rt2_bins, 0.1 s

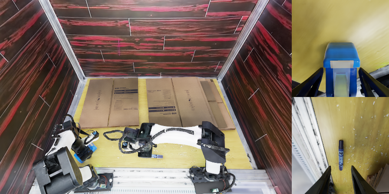R 115 27 89, 1 1 -100, 99 -13 1, 46. L 152 375 24, -2 0 -100, -71 -71 1, 84. Camera -120 35 874, 61 -3 -79, -6 -100 -1

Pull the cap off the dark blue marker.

0 128 128 128 128 128 128 131 129 128 129 128 127 129 23
